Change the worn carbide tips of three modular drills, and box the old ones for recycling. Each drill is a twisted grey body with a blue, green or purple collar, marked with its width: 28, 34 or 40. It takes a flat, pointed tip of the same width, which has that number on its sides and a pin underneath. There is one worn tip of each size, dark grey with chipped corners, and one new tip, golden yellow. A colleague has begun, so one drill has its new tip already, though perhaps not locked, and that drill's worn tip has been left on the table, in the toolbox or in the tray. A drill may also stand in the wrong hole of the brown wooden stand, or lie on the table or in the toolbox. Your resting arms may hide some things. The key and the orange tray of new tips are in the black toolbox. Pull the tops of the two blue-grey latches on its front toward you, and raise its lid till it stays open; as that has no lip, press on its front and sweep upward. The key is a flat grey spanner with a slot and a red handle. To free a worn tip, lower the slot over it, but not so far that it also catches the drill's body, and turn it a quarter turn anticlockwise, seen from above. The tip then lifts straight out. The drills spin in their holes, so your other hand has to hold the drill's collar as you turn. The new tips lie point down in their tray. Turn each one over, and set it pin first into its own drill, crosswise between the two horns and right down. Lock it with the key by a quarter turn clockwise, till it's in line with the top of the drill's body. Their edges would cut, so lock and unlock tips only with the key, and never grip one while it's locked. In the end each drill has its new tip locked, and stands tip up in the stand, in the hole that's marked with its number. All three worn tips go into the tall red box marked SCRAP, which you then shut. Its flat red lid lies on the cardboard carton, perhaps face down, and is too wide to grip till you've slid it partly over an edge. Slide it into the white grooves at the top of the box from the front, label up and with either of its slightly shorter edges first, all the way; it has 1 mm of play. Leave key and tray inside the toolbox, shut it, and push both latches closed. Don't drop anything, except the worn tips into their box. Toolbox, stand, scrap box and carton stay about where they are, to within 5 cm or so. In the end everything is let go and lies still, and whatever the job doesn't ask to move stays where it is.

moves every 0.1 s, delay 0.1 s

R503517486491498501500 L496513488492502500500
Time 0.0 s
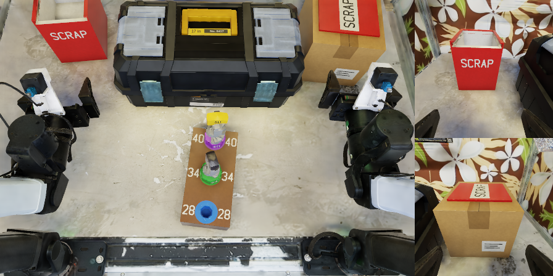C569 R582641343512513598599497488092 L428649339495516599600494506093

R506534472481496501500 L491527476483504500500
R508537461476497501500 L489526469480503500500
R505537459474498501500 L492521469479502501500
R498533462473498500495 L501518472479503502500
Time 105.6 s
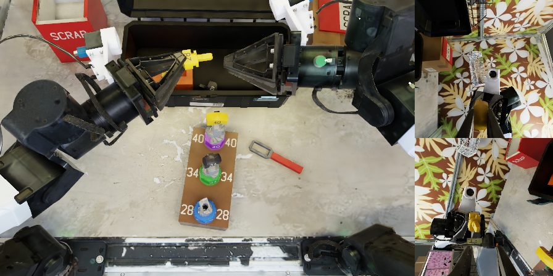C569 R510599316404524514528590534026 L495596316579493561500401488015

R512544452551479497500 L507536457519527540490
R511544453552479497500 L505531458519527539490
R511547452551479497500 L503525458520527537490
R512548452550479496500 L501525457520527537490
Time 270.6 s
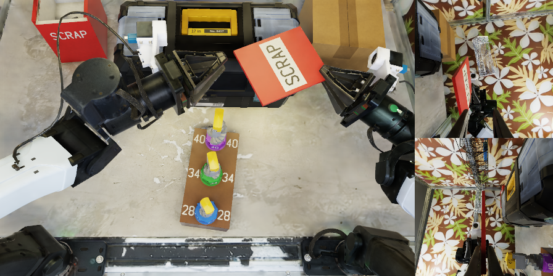C569 R550613329421494561497600505005 L509603322587495550501401489028

R478468518506495499496
R489478512504498500496
R497486507
R503492502502503500496
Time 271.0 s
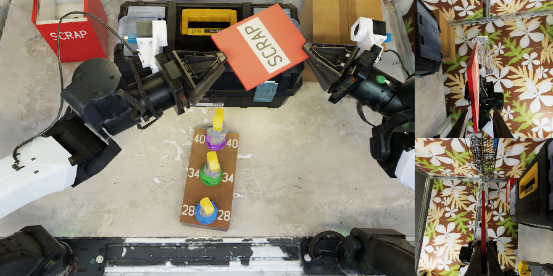C569 R542606334416494553497600507005 L509603322587495550501401489028

R504492501502503500496
R503491501503503500496
R503490501503503500496
R503489500504502500496
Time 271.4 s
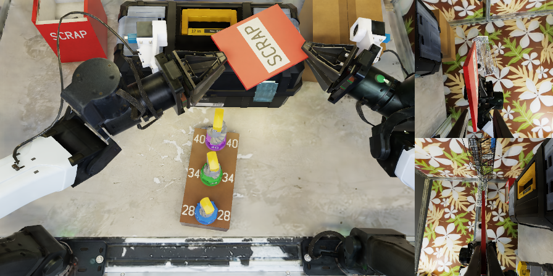C569 R542606334416494554497600506005 L509603322587495550501401489028

R502490499504502500496
R501493499
R501496499
hold
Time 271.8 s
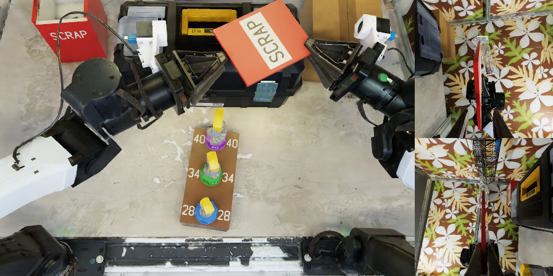C569 R542604334417493555497600509005 L509603322587495550501401489028

hold
hold
hold
hold
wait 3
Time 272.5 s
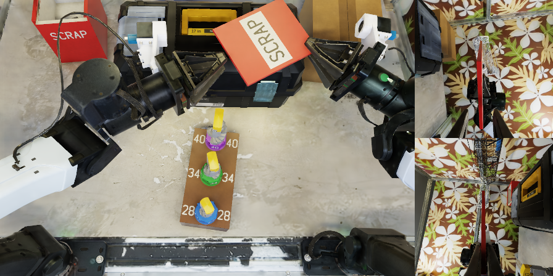C569 R543604334417492555497600509005 L509603322587495550501401489028

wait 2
L502500503
L504501505499499499500
L510501509
L516502513
L522500517
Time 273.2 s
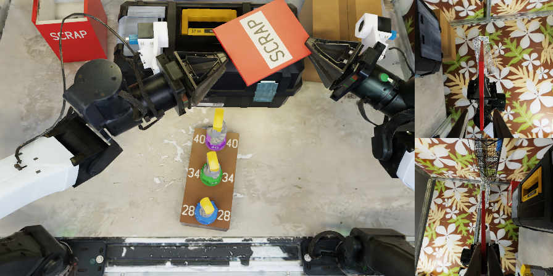C569 R543604334417492555497599510005 L510604323587496550501401490028

L524494518
L520490515501500497500
L516491512
L509493509
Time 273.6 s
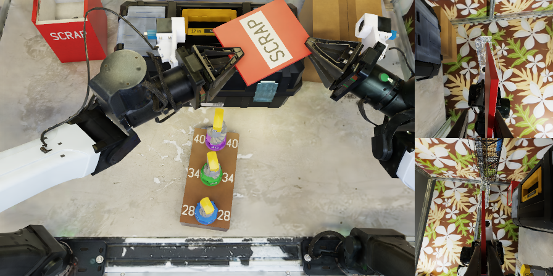C569 R543604334417492555497599510005 L517605327587496550501400491028

L506494507
L504494505
L504494505
L504495505501499499471
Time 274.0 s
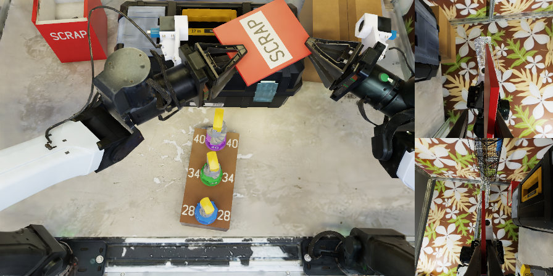C569 R543604334417492555497599510005 L517605327587496550500400492028

L504495505501499499471
L504497504501500500489
L502501504
L501501503
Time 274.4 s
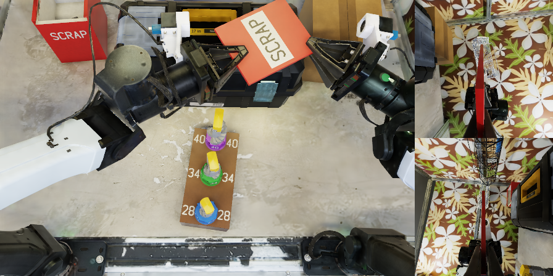C569 R543604335418492556498599510005 L518603328587494549500401489005

R498500499 L501501502
R497500499 L500501502
R498500499 L500501502
R497500499
R497500499
R497500499
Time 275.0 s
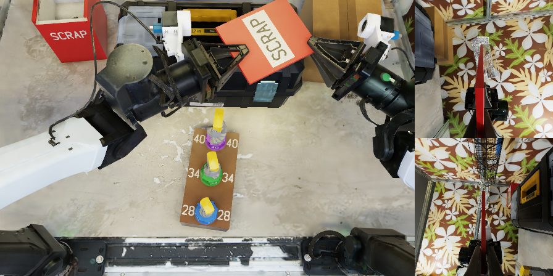C569 R544604335418492557498599510005 L519603328587494549500401489005

R497500499
R498500499
R498500499
hold
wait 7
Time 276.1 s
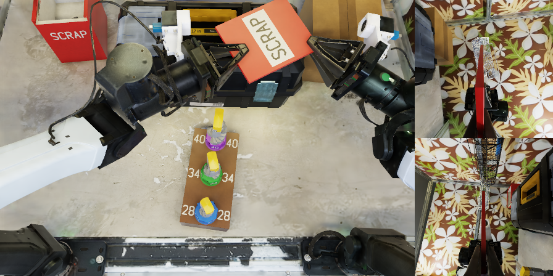C569 R543604335418492557497599510005 L518603329587494550500401489005

R499501499500499500522
R499501499500498500522
R500501500500499500516
R509503506498504500500 L500497497
R509503507498505500500 L500496496
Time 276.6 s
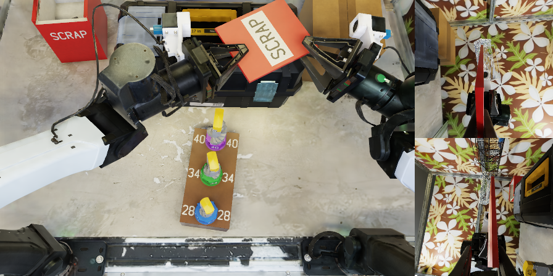C569 R540603332415491551496599510026 L519605330586496551500400493005

R509503507498505500500 L500496496
R507503506499504500500 L500496496
R505503505499503500500 L499496497
R505503499499501500500 L499496497
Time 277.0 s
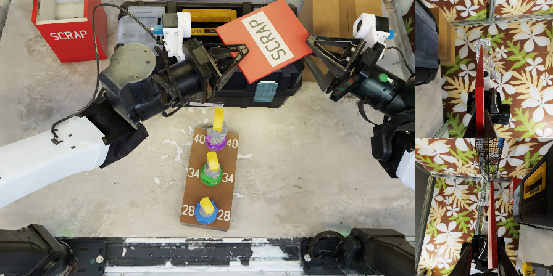C569 R542603333416492553496599510026 L519605329586496551500400492005

R507504493499498499500 L499496498
R513504485499497499515 L499496498
R516503476500494500515 L499496498
R522504475500497500527 L483497502500495499496
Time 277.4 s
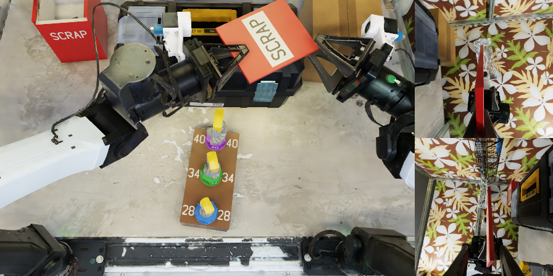C569 R546604333417492555497600509037 L519605329586496551501400491005

R525505477500499500520 L468499507500490498496
R515503482500498500510 L447503510498484498496
R503500486501496499500 L433508516497479499496
R495499490501495499500 L427509516496477499496
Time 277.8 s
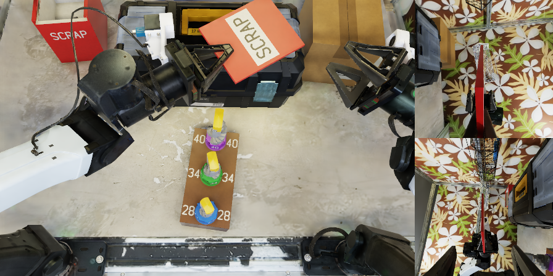C569 R555605329419492559497600508060 L509603329582494556500401489005

R494499492501496499500 L427511514495477499496
R494499493501496500500 L428515510494478499496
R495499493501497500500 L428519509493478499496
R496500495 L428520508493478499496
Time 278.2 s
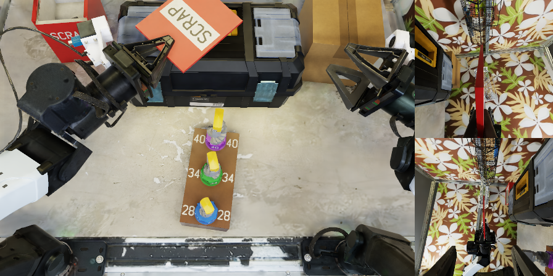C569 R555605328418492557497600509060 L486602332567492574500401489005

R497501496 L428519507493477498496
R498500498 L429519505494477497496
L429520504494477497496
L428522504496475496496
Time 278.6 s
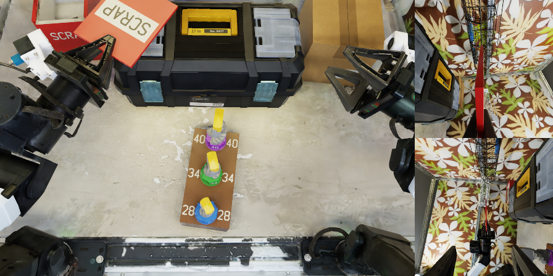C569 R554605327417492555497599510060 L463603332547491588501401489005

L428523505497474496496
L429525505500472495496
L429521505505470494496
L439524506508471493496
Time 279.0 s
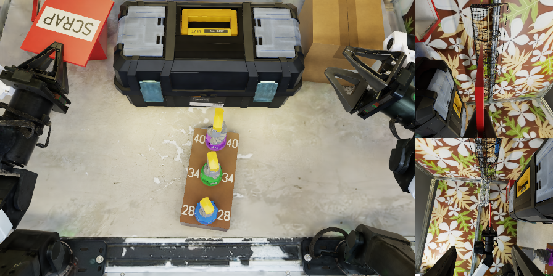C569 R554605327417492555497599509060 L438610334518491598502401490005

L449527508510472492496
L466534510507478493496
L477539511504482493496
L488530507504488495496
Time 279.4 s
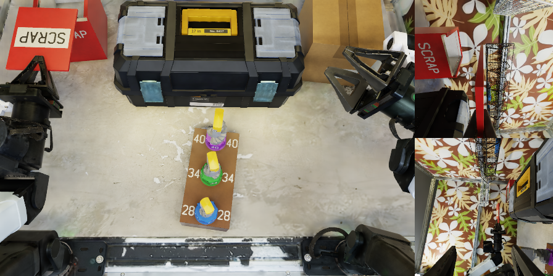C569 R554605327417492555497599509060 L427626338496493600501400493005

L495515503506492496496
L497509502506494497496
L498512502503495497496
L498515504500496497496
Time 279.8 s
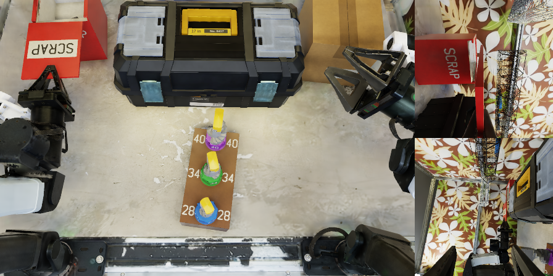C569 R554605327417492555497599509060 L427635341490495599501400495005

L496515506498497498496
L495508508499497498496
L495505511500497498496
L495503508501498498496
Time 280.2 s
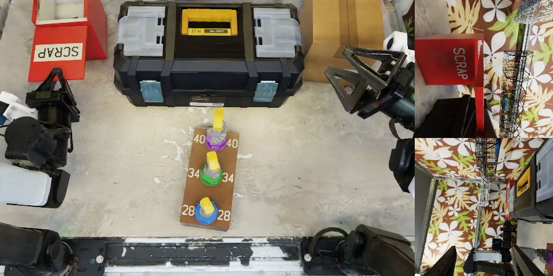C569 R554605327417492555497599509060 L427639343490497599501400497005

L495505504500498498496
L495505501500498498496
L496503500
L496504500
